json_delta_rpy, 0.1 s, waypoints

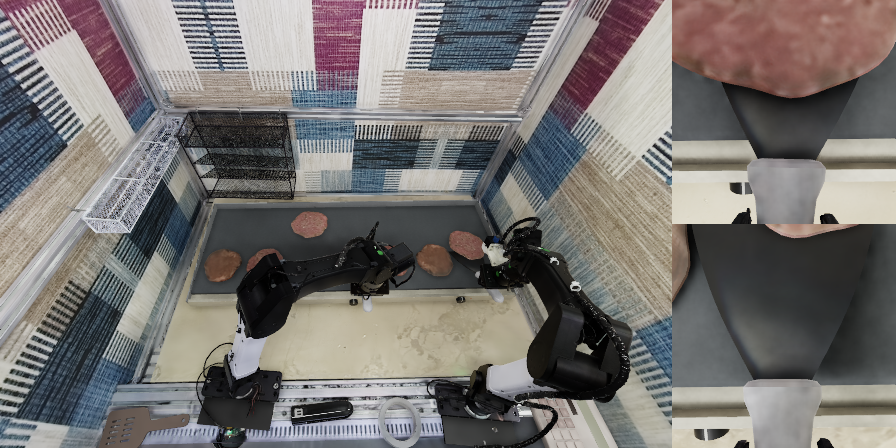R 304 -374 102, 30 3 -95, 9 -100 0, 31. L 254 -12 105, 28 3 -96, 8 -100 -1, 31. Camera -133 55 865, 63 4 -77, 7 -100 1

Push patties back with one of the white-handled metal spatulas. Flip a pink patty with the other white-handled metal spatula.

{"right": {"grip": 0.00}, "left": {"position": {"x": -0.8, "y": 1.2, "z": -0.6}, "rotation": {"roll": -0.1, "pitch": -0.1, "yaw": 0.1}, "grip": 0.00}}
